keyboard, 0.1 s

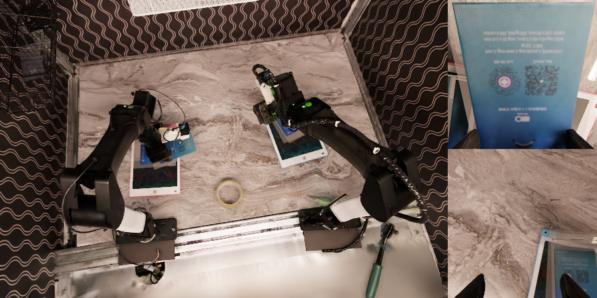R 121 781 400, -30 81 50, 87 2 49, 67. L -209 839 268, 22 97 -7, 32 -14 -94, 75. Camera 918, -1 95 31, 100 2 0

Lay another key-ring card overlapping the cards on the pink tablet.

R> d9 w5 k2 e1 l1 z18 L> a12 f4 s6 i2 e2 j1 x13
